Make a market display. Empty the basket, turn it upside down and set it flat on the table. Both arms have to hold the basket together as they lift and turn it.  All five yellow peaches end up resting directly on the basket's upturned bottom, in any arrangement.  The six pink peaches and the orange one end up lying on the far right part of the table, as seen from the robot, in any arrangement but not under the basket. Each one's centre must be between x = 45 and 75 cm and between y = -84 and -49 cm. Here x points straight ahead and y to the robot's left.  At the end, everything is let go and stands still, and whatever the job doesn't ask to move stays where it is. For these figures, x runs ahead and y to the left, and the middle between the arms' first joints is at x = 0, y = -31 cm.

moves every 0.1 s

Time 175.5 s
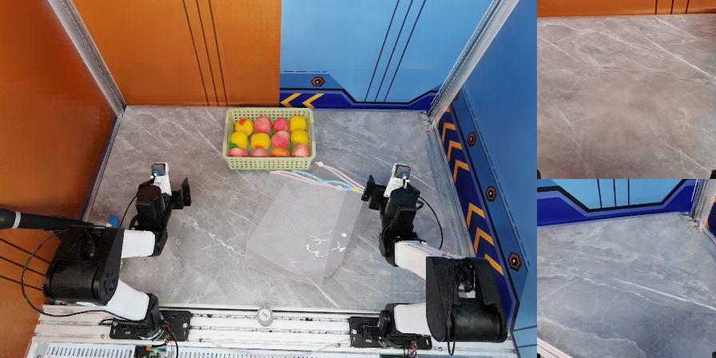C560 R581707369520535592598500479094 L421716376496538592600505503093

R498490501498498500490 L503489501498502500490
R495479501496496500490 L505478501496504500490
R488460504494492499494 L512457504493507500495
R482443508493488499500 L518441508492510500500
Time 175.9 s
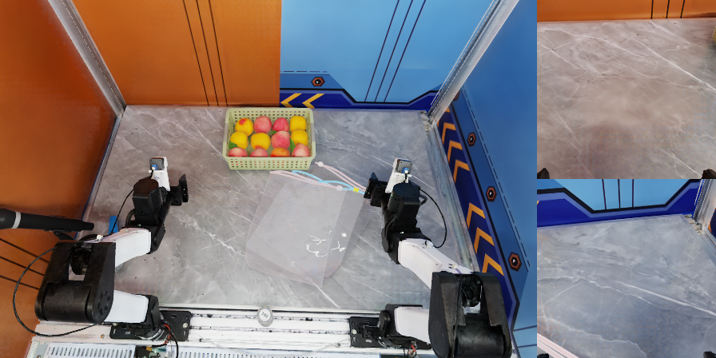C560 R580699370517537591598499482084 L423707378498540592600504500084

R470446509488485499500 L530443509487513501500
R458458507482483498500 L539456506480515501500
R452481504480484498500 L543478502477514502500
R454496502480486498500 L540490500478512502500
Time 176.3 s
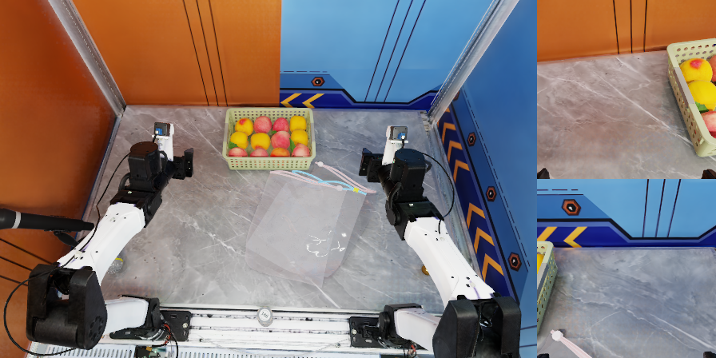C560 R568679376503542591600498498084 L434685384510546588599504487084

R459507502481488498500 L536500500479510502500
R471508501485492498500 L526506499482507502500
R470500504489492499500 L527498502486506502500
R467494507491492499500 L530490505488506501500
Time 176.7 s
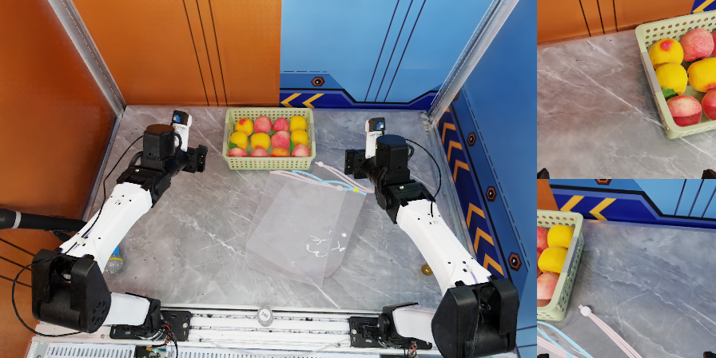C560 R557681378495555583600496508084 L445684385516559579597504477084

R460489511491491499500 L536484509489507501500
R467491508493493500500 L528487507491505500500
R468493507492494500500 L526489505490505500500
R468494507491494500500 L528490506489505500500
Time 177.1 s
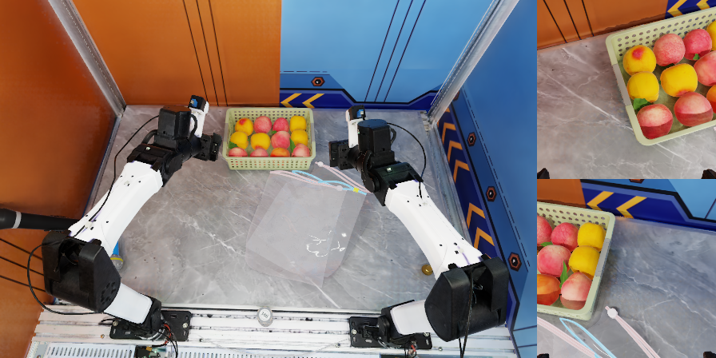C560 R546678382489561579598496517084 L455678389521564574595504470084

R463492510491493500500 L534486509489506500500
R468493507493494500500 L530488505490506499500
R473496504493494500500 L517496498492503500500
R477497503493495500500 L505503494493501500500
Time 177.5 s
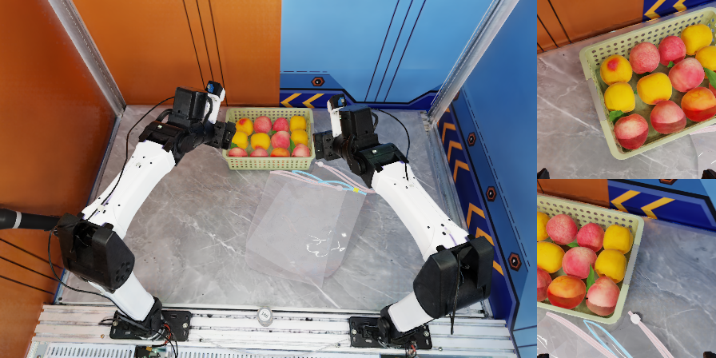C560 R536676386484565574597496524084 L463674392525569568593502464084

R478496504494495501500 L501505494495500500500
R480496503494496501500 L500501498497500499500
R483497501495497501500 L501499499
R485497501496497501500 L502499500
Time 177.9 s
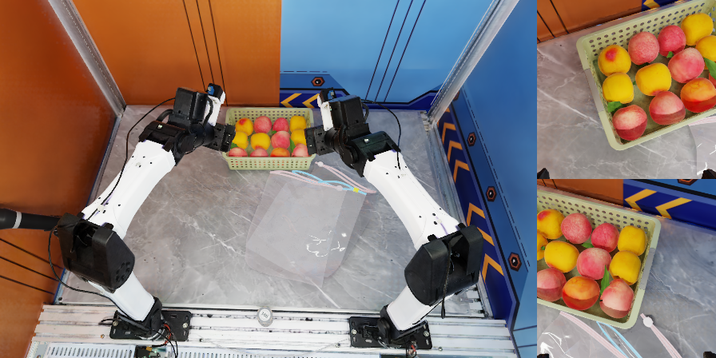C560 R531675388481568571596497528084 L463675391524571566593501464084

R487498501496498501500 L502498500
R488498501497498501500 L501498501
R488497502497498501500
R488497502497498501500
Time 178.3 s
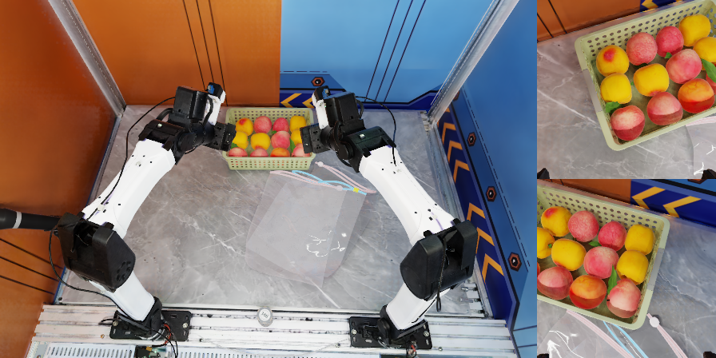C560 R528674388480570569595498530084 L464675391525571566593500464084

R490497502498498501500
R493498500
R495499499
R495498500
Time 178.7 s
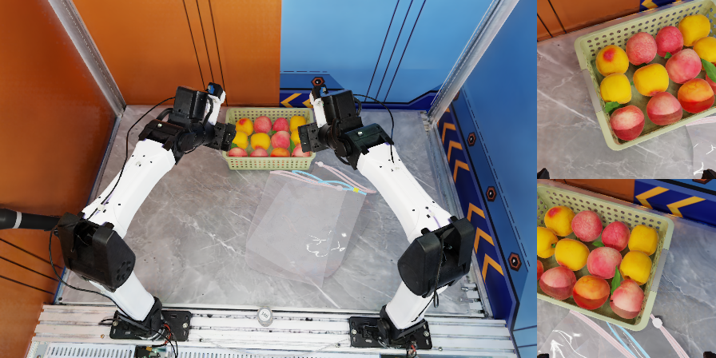C560 R527674389480571568595498531084 L464675391525571566593500464084

R495498500
R495497500
R496498501
R498498501
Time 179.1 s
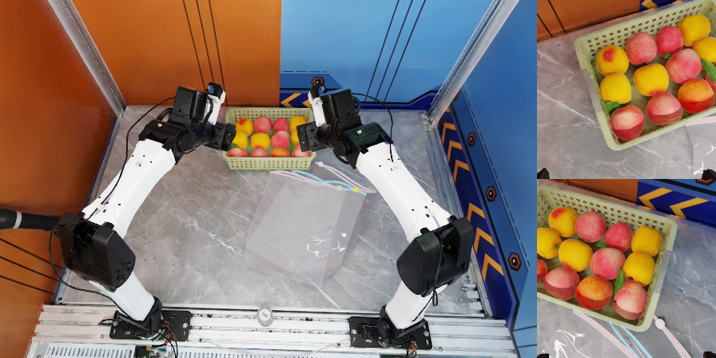C560 R526674389479571568595499532084 L464675391525571566593500464084

hold
hold
hold
hold
L505506504499498500500
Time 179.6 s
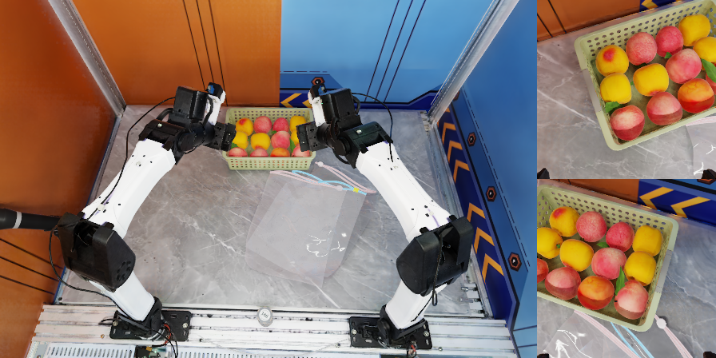C560 R526674389478571567595499532084 L464675391525571566593500464084

L511512509498497500500
L517521515496494501500
L523527519496493501500
L517521516497493501500
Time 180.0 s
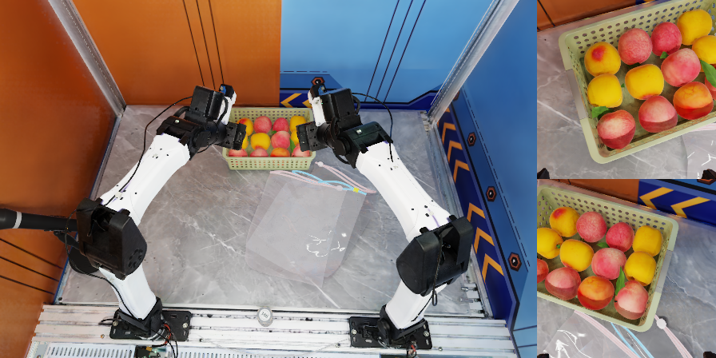C560 R526674389478571567595499532084 L471682395523575562594499466084

L515521516497492501500
L515519519498490500500
L518521521498490500500
L519529519496490501500
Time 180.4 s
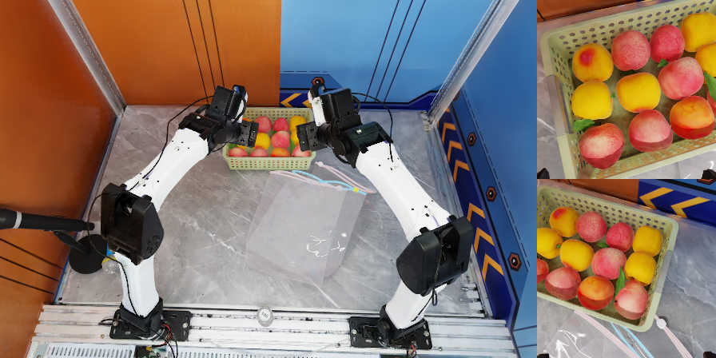C560 R526674389478571567595499532084 L478689401519576562596498473084

L518534519494490502500
L512529516495490502500
L509528514495490502500
L505527510495491502500
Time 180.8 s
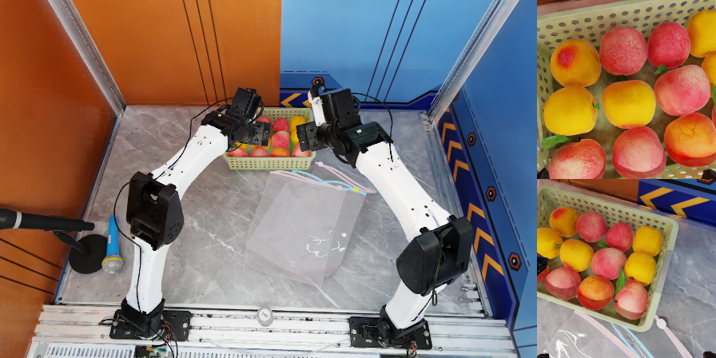C560 R526674389478571567595499532084 L484699407515579559598497480084

L505525510496492502500
L502519505497494502500
L500518503497494503500
L500515503497495503500
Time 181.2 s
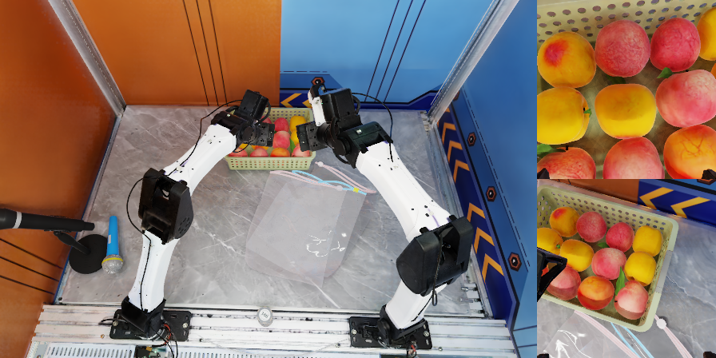C560 R526674389478571567595499532084 L486704409512581557599497485084

L500513505498495502500
L499515503497496502500
L498516501497496503500
L499514501497496503500
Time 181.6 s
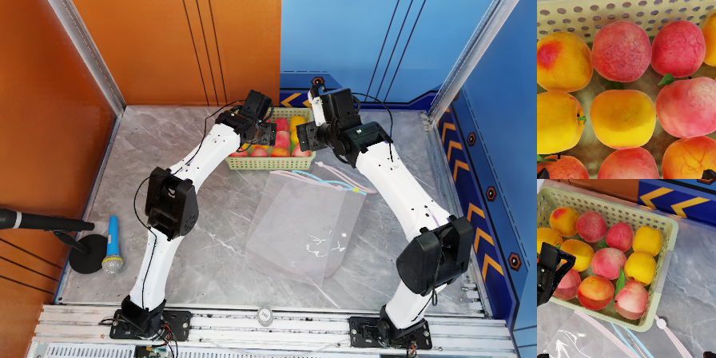C560 R526674389478571567595499532084 L487707411511582557599496487084

L499513501498496503500
L499513500498497503500
L498512499498497503500
L497509499498498503500
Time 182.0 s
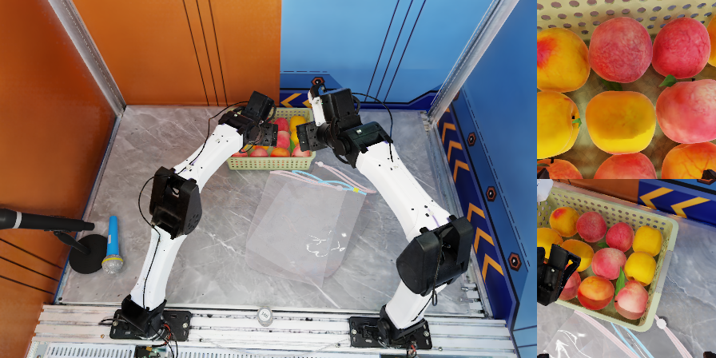C560 R526674389478571567595499532084 L488710412509582556599496489084

L497507499498498503500
L496505498499498503500
L496505498499498503500
L496507497498498503500
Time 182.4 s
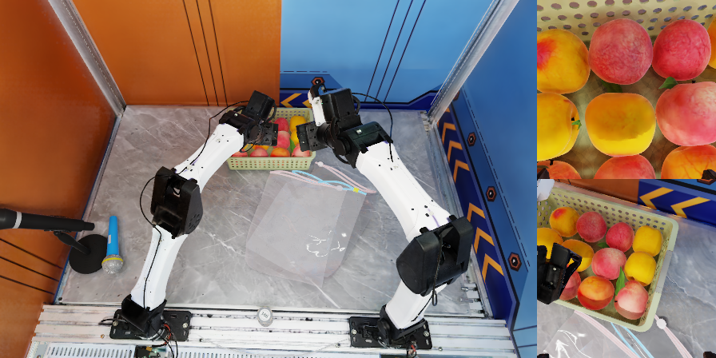C560 R526674389478571567595499532084 L488710412509582556599496490084

L496506497498499503500
L497506498499499502500
L498504498
L499503499
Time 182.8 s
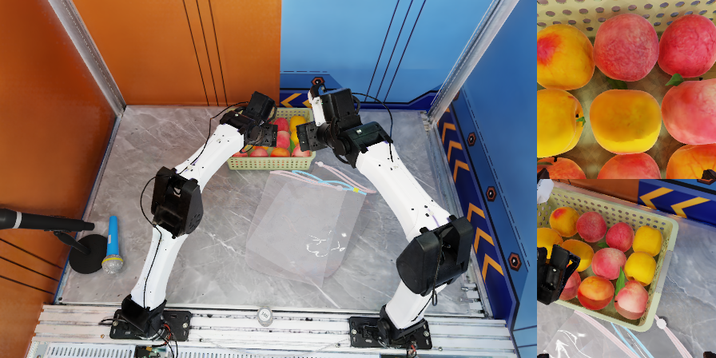C560 R526674389478571567595499532084 L488711412507583555600498490084

L499503499
hold
hold
hold
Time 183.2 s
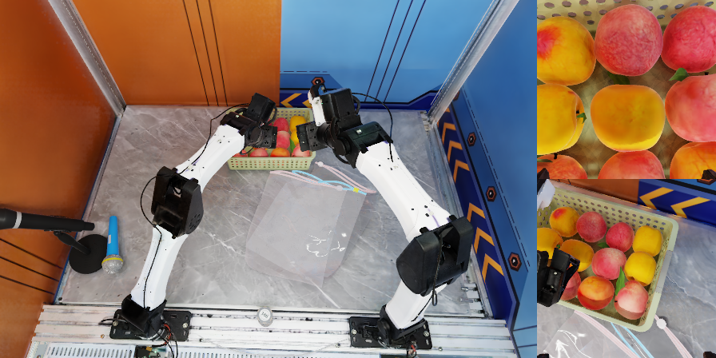C560 R526674389478571567595499532084 L487712411506584554600499491084

L501497501
L501496501
L501496501
L500496501
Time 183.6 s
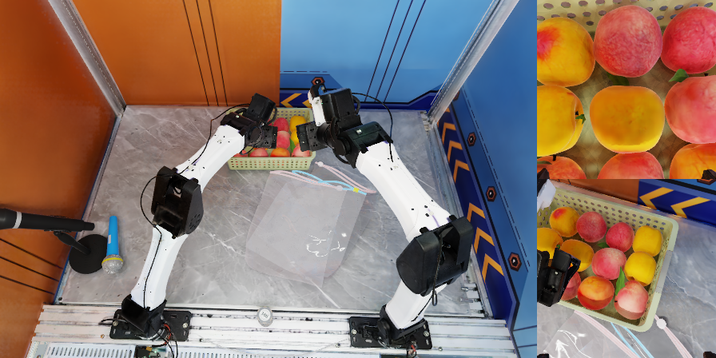C560 R526674389478571567595499532084 L487712412506583555600499491084

L500496500
L500497500
L500497500
L500497500
L500497500
L500497500
L500497500
L500497500
L501504507500500500487
L501510513499500500487
L503518521499501500493
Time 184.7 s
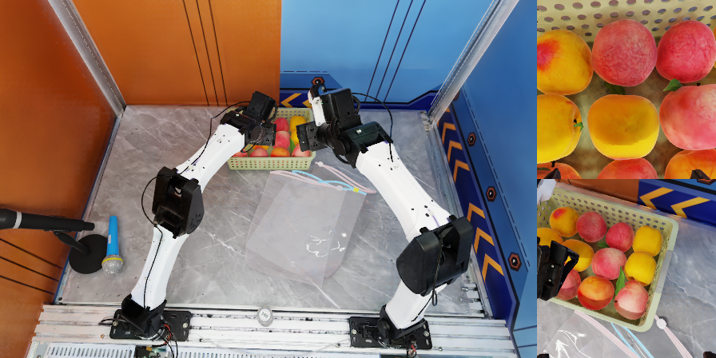C560 R526674389478571567595499532084 L489710414508581558599497490071

L503533521497502501500
L499540512494502502500
L495541507492502503500
L496533507494502503500
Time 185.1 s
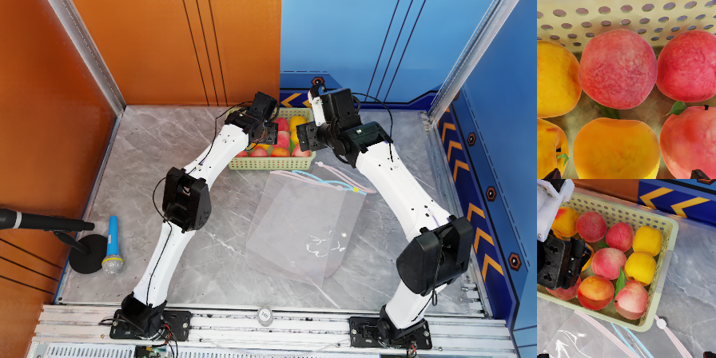C560 R526674389478571567595499532084 L490717419508582556600496491071

L498523506496502502500
L498525503496502502500
L497528501496502502500
L497529503496502502500
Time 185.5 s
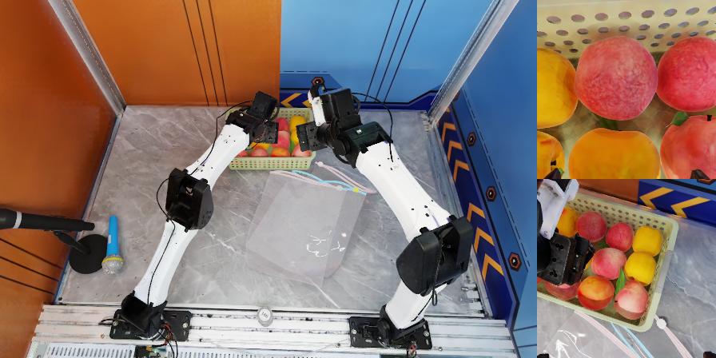C560 R526674389478571567595499532084 L490718420509582557599496490071

L497529503496502502500
L497530503496502502500
L498527504497502502500
L498524505
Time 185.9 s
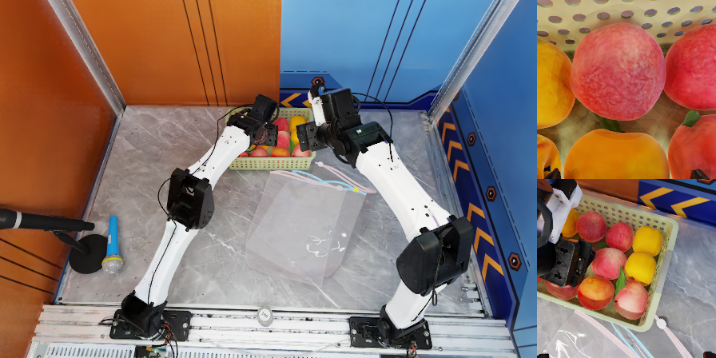C560 R526674389478571567595499532084 L490722421508583555599497490071

L499524506
L499523506
L498521505
L498521502498501501500
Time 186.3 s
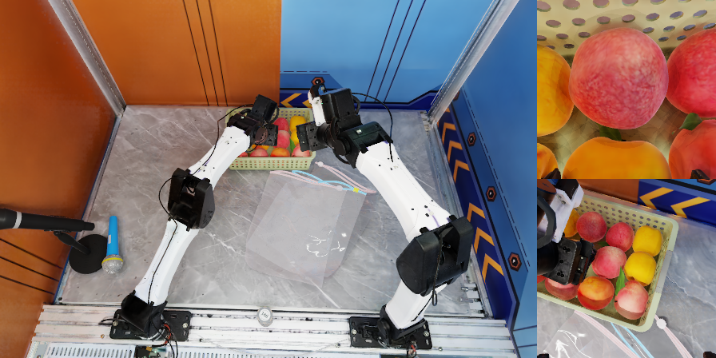C560 R526674389478571567595499532084 L490723422508583556599497491071

L499521501497502502500
L499521501497502502500
L498521500497502502500
L498521498496501502500
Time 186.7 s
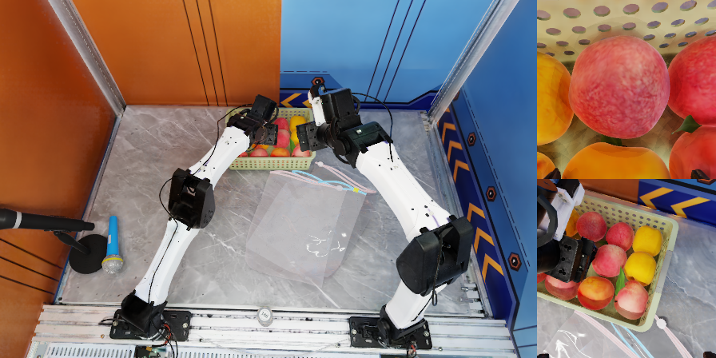C560 R526674389478571567595499532084 L490723423508582557599497490071

L499519496496501502500
L501517495496501502500
L501513495497501501500
L502510495497502501500
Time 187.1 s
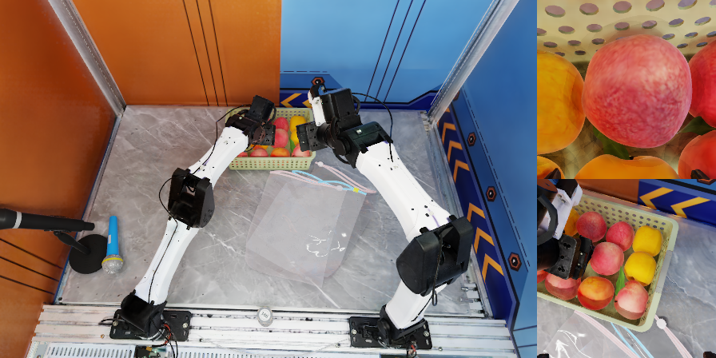C560 R526674389478571567595499532084 L488726424507582556600498491071

L502509494497502501500
L502508495497501501500
L502506495
L502506495
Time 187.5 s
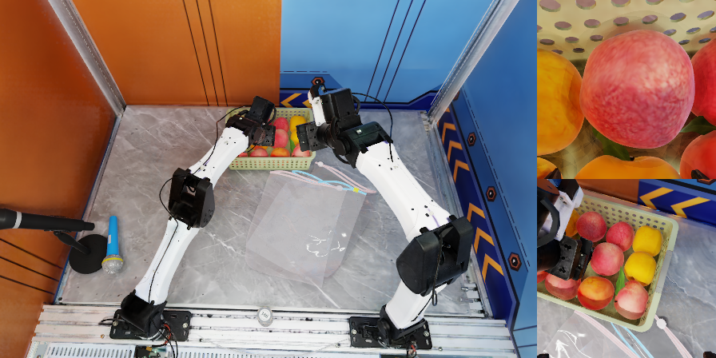C560 R526674389478571567595499532084 L488726424506583556600498491071

L502505495
L502504495
L502504496
L502504496
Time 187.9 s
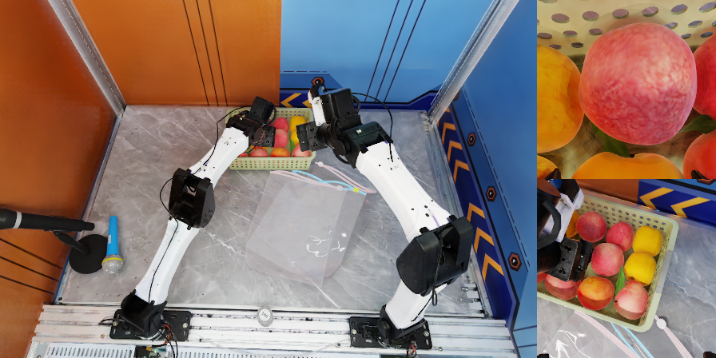C560 R526674389478571567595499532084 L488727423506583555600499491071

L502502497
L502501498
L502500498
L501500499
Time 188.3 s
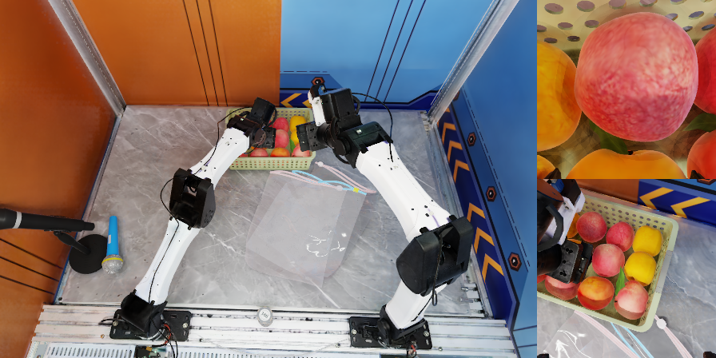C560 R526674389478571567595499532084 L488728423506584554600499490071

hold
L500496502501500499495
L497491505503499499495
L497489506503499499492
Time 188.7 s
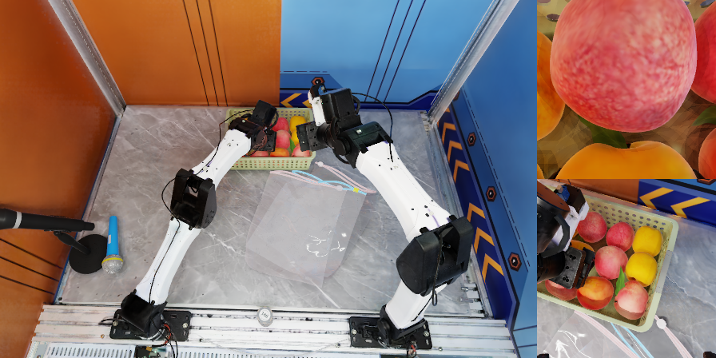C560 R526674389478571567595499532084 L489731421507586551599499489066

L497488506504498499492
L497487506503498499492
L497488506503499499492
L498487505503499499492
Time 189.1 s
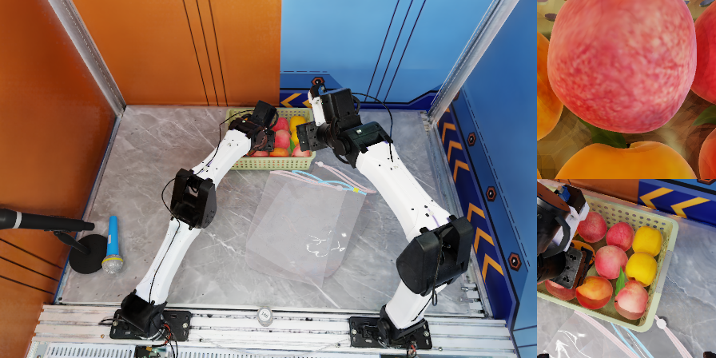C560 R526674389478571567595499532084 L489731421507586551599499489058

L499488504503499499492
L501488504503500499495
L500489504503499499495
L501489504503500499506
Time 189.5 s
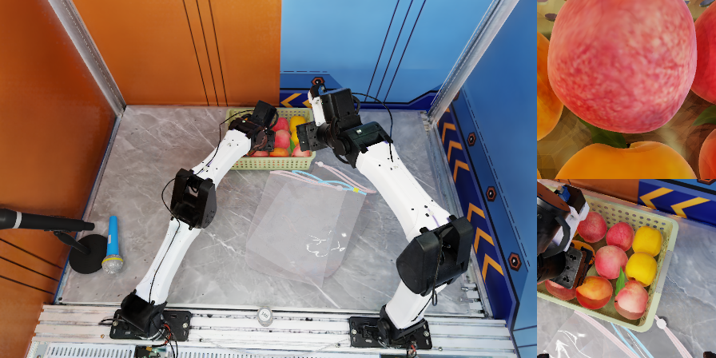C560 R526674389478571567595499532084 L489731421507586551599499489058

L501489503503500499500
L501489503503500499500
L501490503
L500491503
L500494502
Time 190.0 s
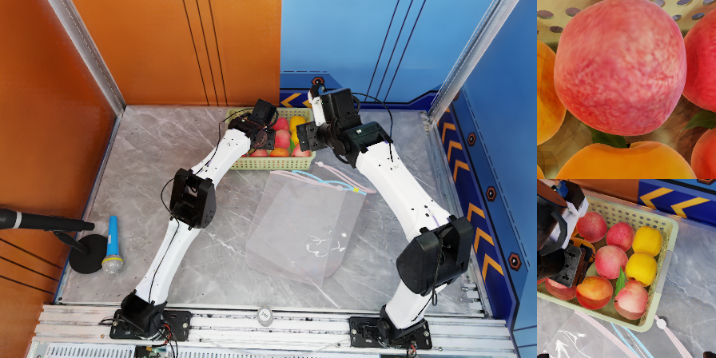C560 R526674389478571567595499532084 L490729422508584553599498489058

L500498501
L500500500
L499502499
L499502499
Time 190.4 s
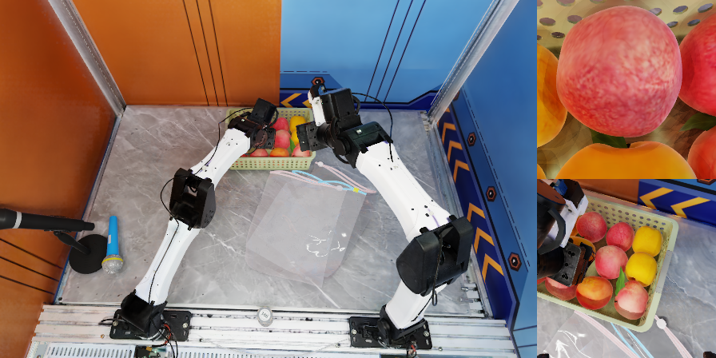C560 R526674389478571567595499532084 L490728422508584554599498489058

hold
hold
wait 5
L499490504501500500500
L499481507503500499500
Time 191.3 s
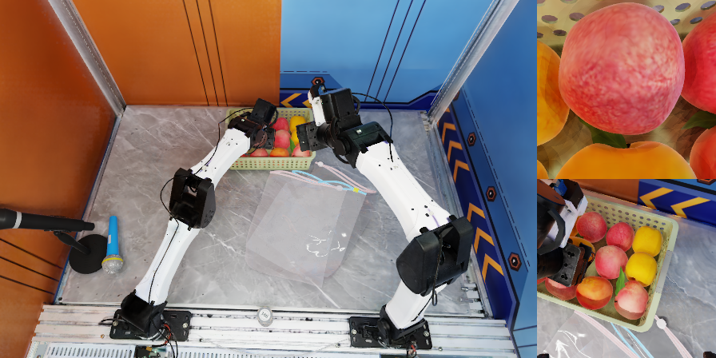C560 R526674389478571567595499532084 L489728422508584553599498489058

L498473509505500498500
L495481508504500499500
L493486505503500499500
L493478506504500499500
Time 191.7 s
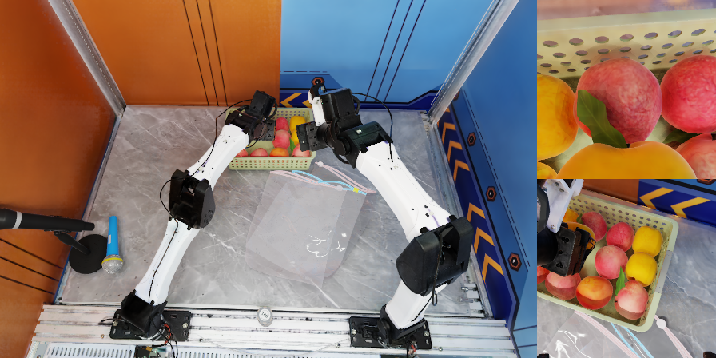C560 R526674389478571567595499532084 L490719425510580559599495489058

L495472506505500498500
L497470505506500498500
L497465503507500498500
L497459502508500498500
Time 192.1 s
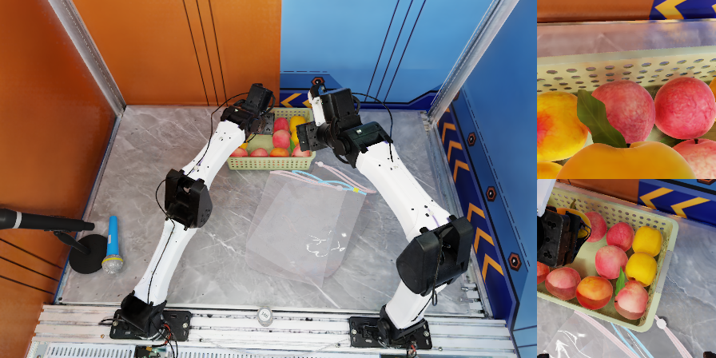C560 R526674389478571567595499532084 L490709426512576564599493489058

L498455503509500498500
L499457504509500498500
L491462498506500501500
L484463492503500502500
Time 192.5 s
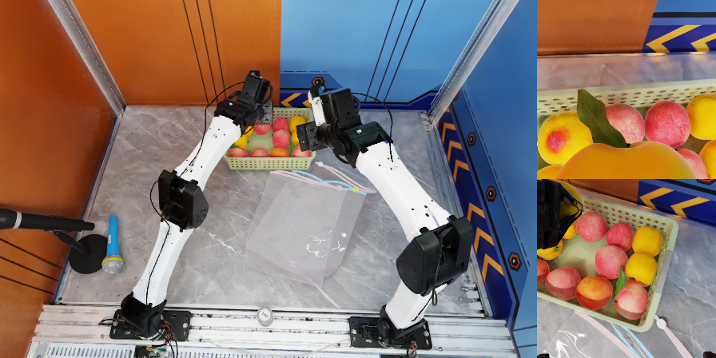C560 R526674389478571567595499532084 L489696426514570570599491489058

L484472491501500503500
L474485486498500504500
L466504481495499505500
L471514485495500505500
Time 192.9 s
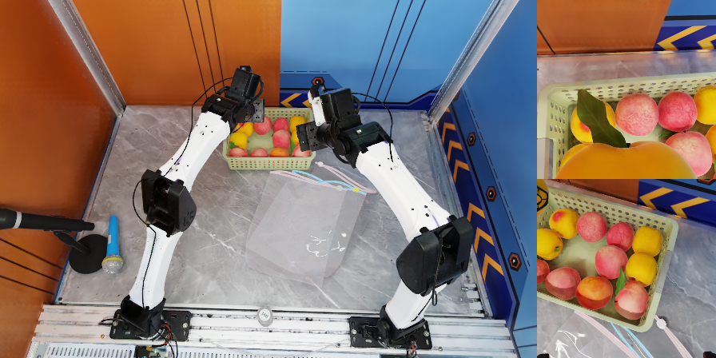C560 R526674389478571567595499532084 L481690420510572568599495490058

R496506503499501500500 L472508489
R492511507 L473504490504501501500
R489516510498501500500 L468507483504501501500
R489512508 L477500492505501499500
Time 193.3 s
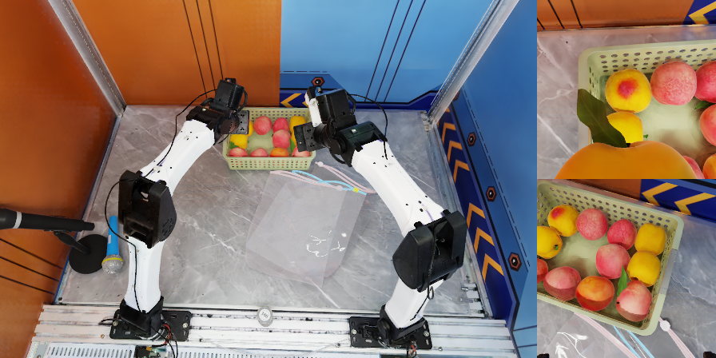C560 R524678390478572566595500532084 L469693413506574567600498492058

R486514511498502500500 L478496495506501498500
R483516515498502500500 L477500493506502499500
R479522519498503499500 L470509484503502500500
R484522514498503499500 L476507488503502500500
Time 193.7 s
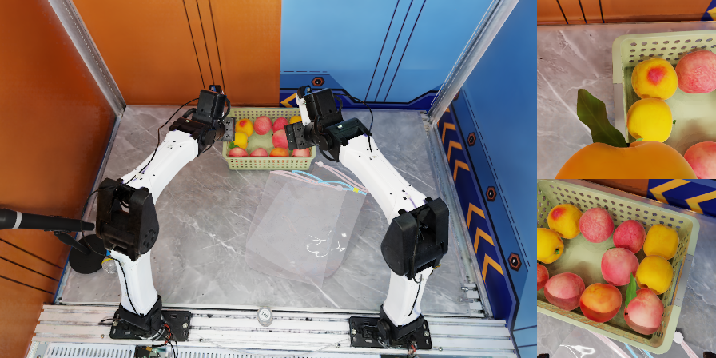C560 R519684395479574564595500531084 L459694408505572569600499494058

R484525514497503499500 L476503490504503499500
R484524517498504499500 L476504489505503499500
R480526522498504499500 L470509483503503500500
R484524516498503499500 L476506488503503500500
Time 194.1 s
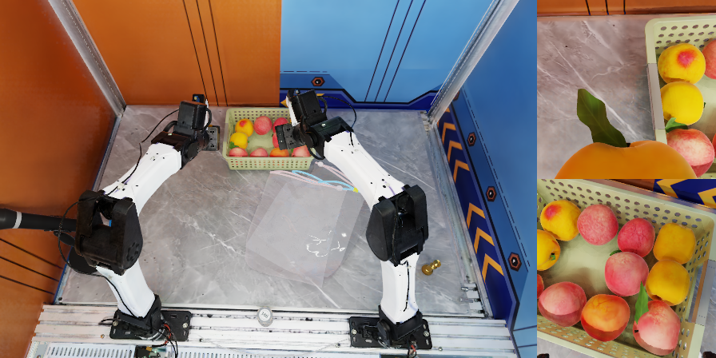C560 R513692401481576562595500530084 L449695402504570571600499494058

R487525513497503499500 L477507490504503500500
R489523512497503499500 L477510488504503500500
R488523515498504499500 L471516483502503500500
R490522510497503499500 L477512488502503500500
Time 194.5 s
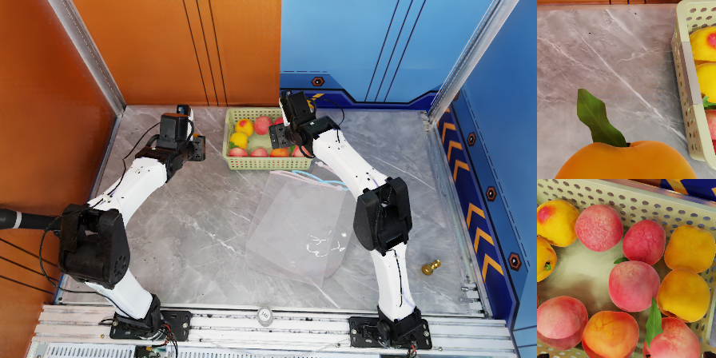C560 R509699406482577561596501528084 L439698396503569572600500496058

R490529509496503498500 L481517492500503500500
R490531512496503498500 L485524493497504500500
R490532513496503498500 L486532491493504500500
R495526506495503497500 L486540491490504500500
